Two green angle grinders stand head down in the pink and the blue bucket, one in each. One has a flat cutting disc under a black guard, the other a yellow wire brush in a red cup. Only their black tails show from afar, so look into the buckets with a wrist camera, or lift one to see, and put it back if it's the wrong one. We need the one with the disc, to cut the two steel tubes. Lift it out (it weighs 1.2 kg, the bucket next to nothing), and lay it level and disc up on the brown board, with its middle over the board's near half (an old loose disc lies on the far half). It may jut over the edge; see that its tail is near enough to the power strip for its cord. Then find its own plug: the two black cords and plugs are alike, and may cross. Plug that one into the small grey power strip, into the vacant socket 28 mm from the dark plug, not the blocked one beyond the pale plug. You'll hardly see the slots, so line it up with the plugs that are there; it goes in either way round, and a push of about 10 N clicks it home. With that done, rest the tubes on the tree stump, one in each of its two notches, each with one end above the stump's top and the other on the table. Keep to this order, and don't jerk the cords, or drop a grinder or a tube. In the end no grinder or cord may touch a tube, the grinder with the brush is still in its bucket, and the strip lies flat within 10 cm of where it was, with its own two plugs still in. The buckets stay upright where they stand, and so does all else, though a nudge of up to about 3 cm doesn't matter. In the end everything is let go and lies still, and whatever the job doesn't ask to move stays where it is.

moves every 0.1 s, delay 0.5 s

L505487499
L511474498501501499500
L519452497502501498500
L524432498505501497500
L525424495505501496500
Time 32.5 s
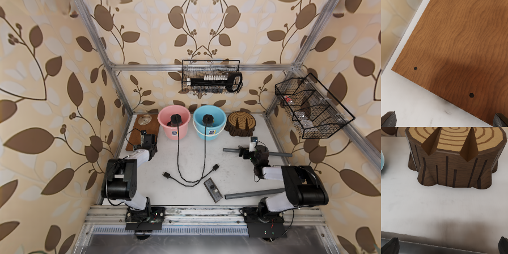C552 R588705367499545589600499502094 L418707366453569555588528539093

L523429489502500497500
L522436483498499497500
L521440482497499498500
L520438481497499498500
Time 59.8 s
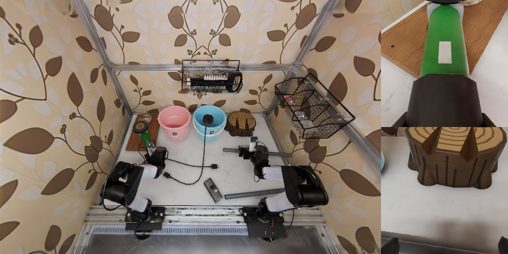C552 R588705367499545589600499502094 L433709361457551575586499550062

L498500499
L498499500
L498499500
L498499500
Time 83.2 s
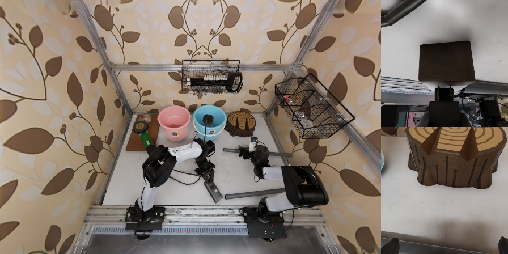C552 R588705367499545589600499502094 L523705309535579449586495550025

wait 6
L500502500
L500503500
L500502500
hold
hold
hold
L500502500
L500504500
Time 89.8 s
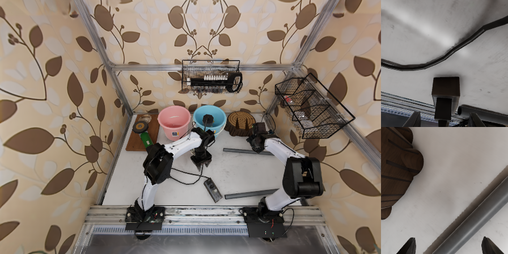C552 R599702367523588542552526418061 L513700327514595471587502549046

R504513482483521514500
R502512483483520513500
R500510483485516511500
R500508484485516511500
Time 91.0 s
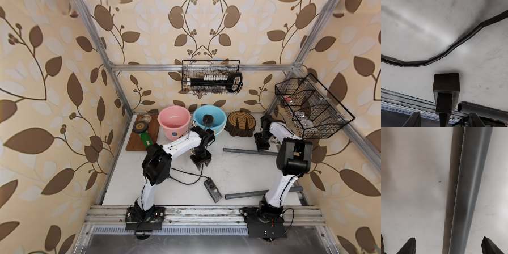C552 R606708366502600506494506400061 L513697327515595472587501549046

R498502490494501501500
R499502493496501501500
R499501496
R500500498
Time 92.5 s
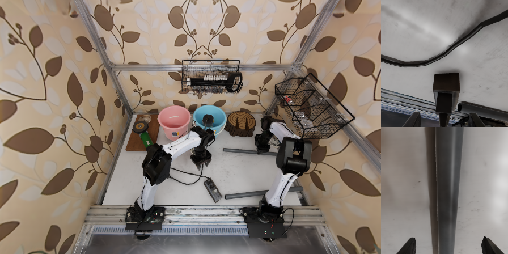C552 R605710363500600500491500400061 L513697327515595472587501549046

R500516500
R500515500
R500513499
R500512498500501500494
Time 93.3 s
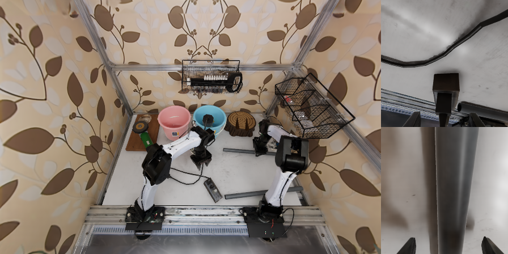C552 R605718363500600500491500400061 L513697327515595472587501549046

R500507497499500500460
R500507497499500500463
R500507498499500500476
R500506497499500500476
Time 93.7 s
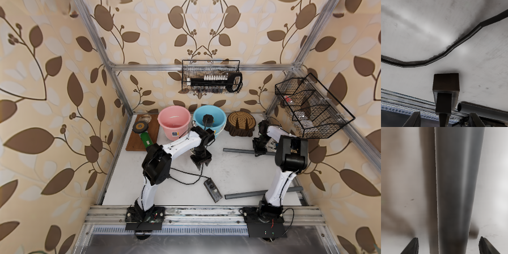C552 R605720363500600500490500400056 L513697327515595472587500549046

R500506497499500500476
R500506498
R500506497
R500506497
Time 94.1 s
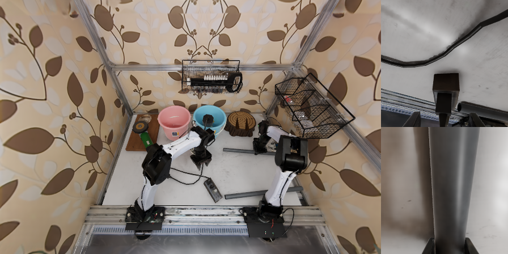C552 R605720363500600499490499400025 L513697327515595472587500549046

R500506497
R500506497
R500506498
R500506497
R500506497
R500506497
R500506497
R500506497
R500506497
R500506498
R498489498499499499490
R496473498499498498490
R493451498499497497490
R492429499500496496490
R487418504503489494490
R484417504506483493490
R483431498506478493490
R483444494505475494490
R485458494505473494490
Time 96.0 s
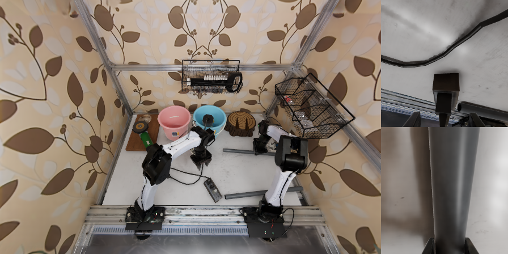C552 R603716362499600495491495401025 L513697327515595472587500549046

R487464498506472494490
R487466501509471494490
R487467502510471494490
R486469502510470494490
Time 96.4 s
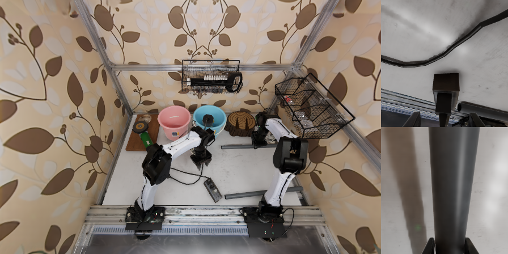C552 R597702364503600497508497400025 L513697327515595472587500549046

R486471504510470495490
R486472506511470495490
R486472507511470495490
R486471507512470495490
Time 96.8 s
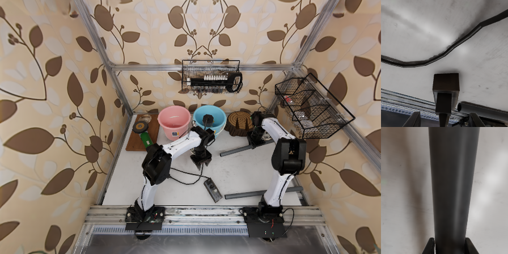C552 R592701362505600497533496406025 L513697327515595472587500549046

R485470508512470496490
R485470508513471496490
R485470509513471496490
R485471510513470496490
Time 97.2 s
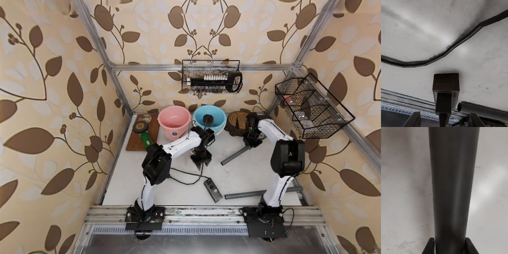C552 R586701362506600499558496418025 L513697327515595472587500549046

R484470510513470497490
R484471511513470497490
R482471511513470498490
R485479510513475498490
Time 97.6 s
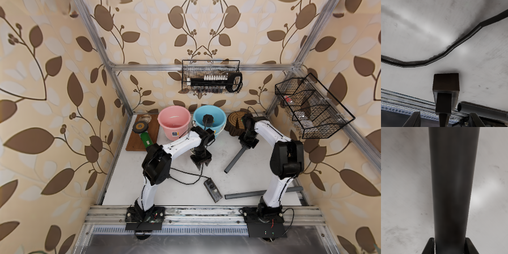C552 R581702361506600503577497437025 L513697327515595472587500549046

R489483511513481499490
R489487511512485500490
R490488511510488501490
R490489510509489502490
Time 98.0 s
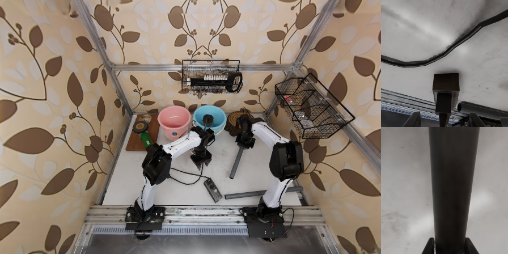C552 R577702361506600506591497459025 L513697327515595472587500549046

R489489508508490502490
R488490507508490503490
R487490506507490503490
R486490506507490503490
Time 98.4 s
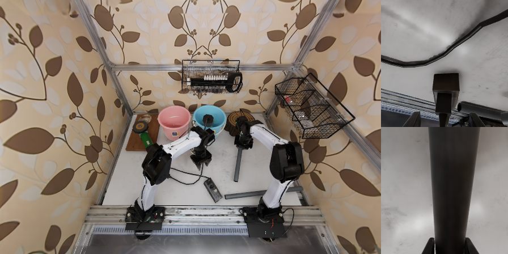C552 R576704362508599511595495471025 L513697327515595472587500549046

R486488505506490503490
R486486504505491503490
R487485504505492503490
R487485504505492503490
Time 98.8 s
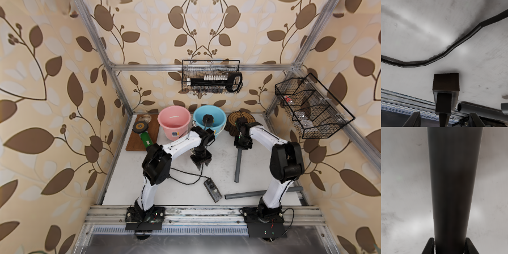C552 R576707363509599514596495473025 L513697327515595472587500549046

R488485504505493503490
R488485504505493503490
R490485504505494503490
R495485506505497502490
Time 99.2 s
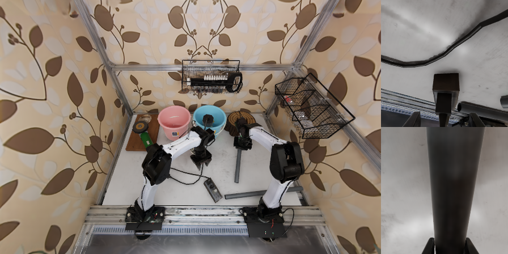C552 R576707363508599514597495475025 L513697327515595472587500549046

R501484508506501501490
R504486508506503500490
R504490508504503499490
R504495507503503499490
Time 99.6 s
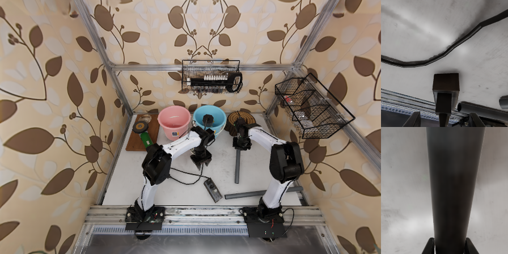C552 R572708362504599513598498482025 L513697327515595472587500549046

R503498506502502499490
R503498506502502499490
R501498506
R501499505
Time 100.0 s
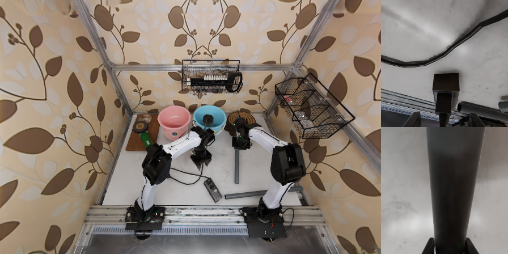C552 R571704362503599517599500484025 L513697327515595472587500549046

R501500503
R501502501
R500502500
R500502500
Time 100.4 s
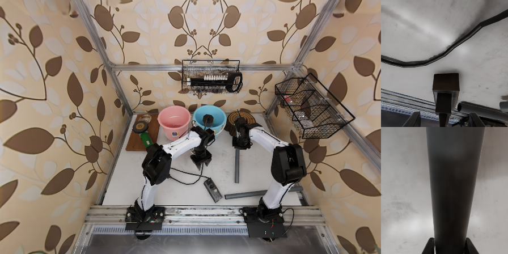C552 R572704363504598518599499483025 L513697327515595472587500549046

hold
R500502500
hold
R500502500
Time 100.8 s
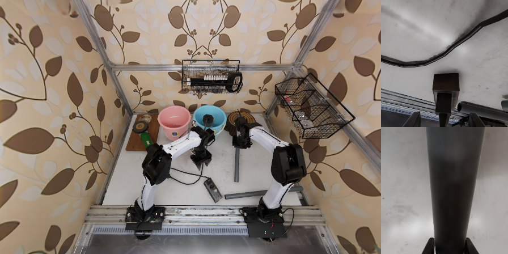C552 R572703364504598520598500483025 L513697327515595472587500549046

R500502499
hold
R500502499
R500506499
R500509499
R500512499
R501515497
R501518495
R501518494497500499490
R501518494497500499490
R501519495
R501518494497500499526
R501517494497500499526
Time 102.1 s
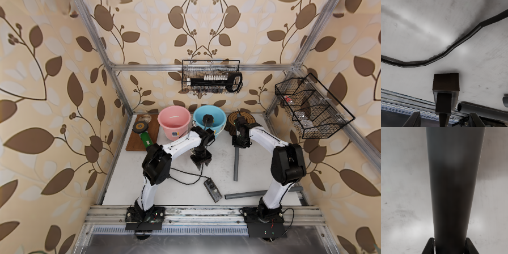C552 R572704365503598521598500482025 L513697327515595472587500549046

R501515494497500499523
R501516488494500499500
R502517484493500499500
R502518483492499499500
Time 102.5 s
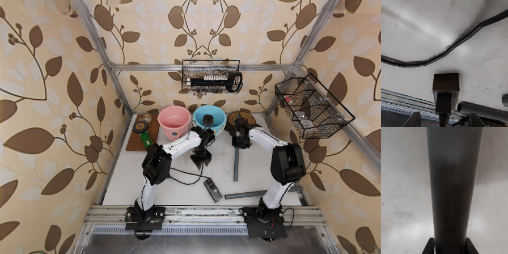C552 R572706365503598521598500482027 L513697327515595472587500549046

R502517483492499499500
R501512487494499500500
R500508491495500500500
R499505494496500500500
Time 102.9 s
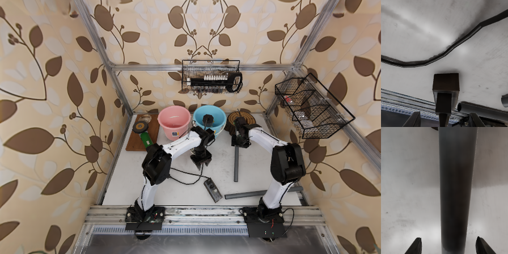C552 R572705368504597526598501482050 L513697327515595472587500549046

R499503496
R499501498
R499498500
R499498501
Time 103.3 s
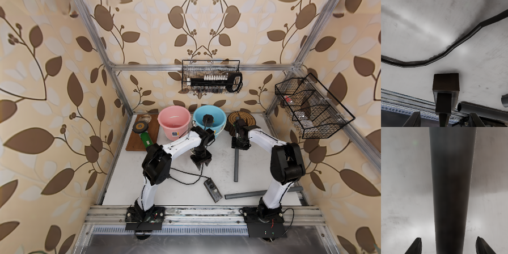C552 R572709365505598521598499482050 L513697327515595472587500549046

R499498502
R499498502
R499498502
R500498502
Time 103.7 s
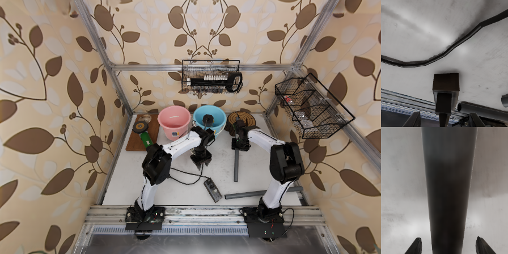C552 R572710364505598518598498482050 L513697327515595472587500549046

R500498502
R500498502
R499498502
R500484502
R500471502
R504458493501504501500
R509453481500509502500
R516466464498516502500
R520480457497521503500
R516494465496517502500
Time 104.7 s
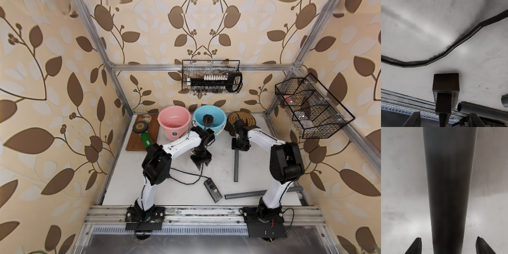C552 R572707364505598518598499482050 L513697327515595472587500549046

R516506462494518502506
R516509461495520502506
R514507467497516502500
R515503466498518502500
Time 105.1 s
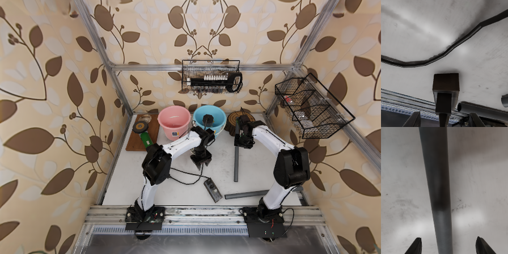C552 R575695359504598520596502471050 L513697327515595472587500549046

R516504466499520503500
R513506471498516502500
R514506468498518502500
R515507466498520502500
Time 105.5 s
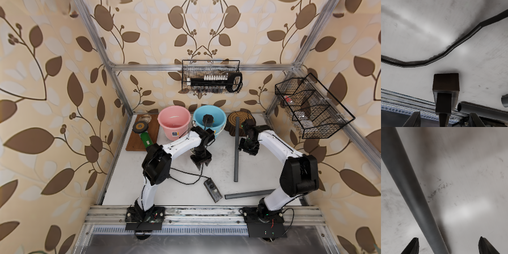C552 R580697348506599513589501454055 L513697327515595472587500549046

R513507469498516502500
R515507467498518502500
R515508465498519502500
R512509469497515502500
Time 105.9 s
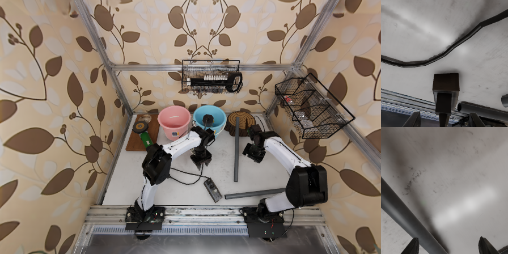C552 R584698340506599511579503439055 L513697327515595472587500549046

R513508467497517502505
R514510465497519503505
R512510468496515502500
R513510465496517502500
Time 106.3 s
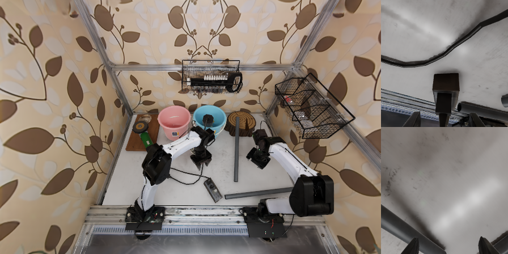C552 R588699330505599509566503425055 L513697327515595472587500549046

R514511463496518502500
R511511468497515502500
R511510467497515502500
R509509469496513502500
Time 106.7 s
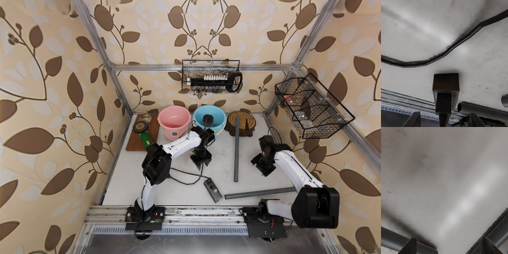C552 R593701321504600507551503414060 L513697327515595472587500549046

R509511468496514503500
R505509475496509502500
R503508478496507502500
R503508480496506502500
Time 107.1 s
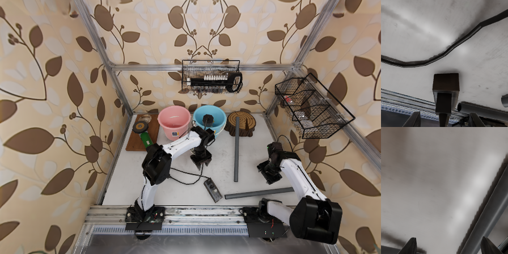C552 R597703313503600505536504407060 L513697327515595472587500549046

R503508479496506502500
R502508480497505501500
R501507482497503501500
R500507483497502502500
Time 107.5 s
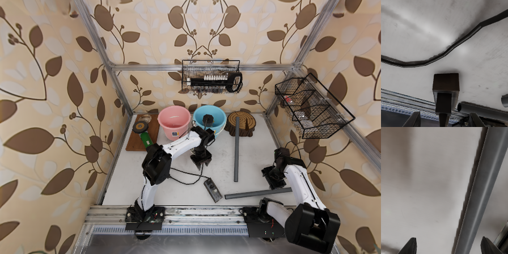C552 R600704307502600504523503403060 L513697327515595472587500549046

R501507483496502502500
R500508483496502502500
R499507485497500501500
R497506488497499501500
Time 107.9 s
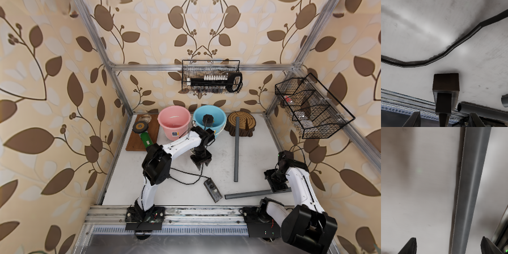C552 R602705304502600503514503401060 L513697327515595472587500549046

R496505491497498501500
R496505492497498501500
R496505492497498501500
R497505491497498501500
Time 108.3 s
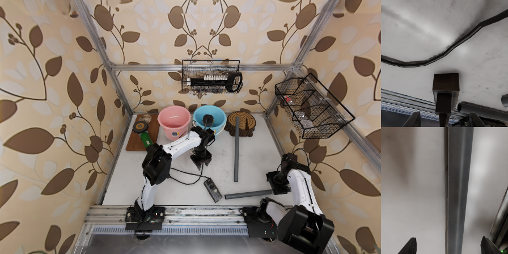C552 R604706301501600502509502400060 L513697327515595472587500549046

R497504492498498501500
R498502495
R500501498
hold
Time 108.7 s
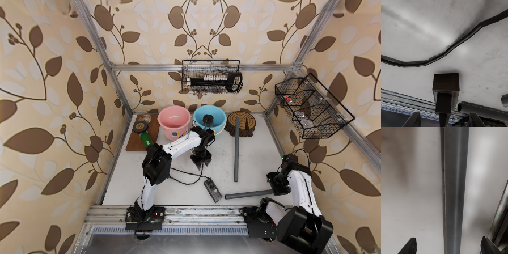C552 R604706300501600502509502400060 L513697327515595472587500549046

hold
hold
hold
R500511501
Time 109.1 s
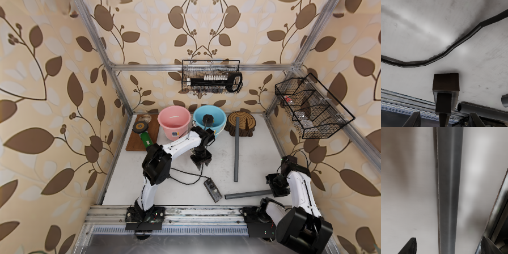C552 R603707299500600500511500401060 L513697327515595472587500549046

R500521501
R500520501
R503517505
R505515509503501498500
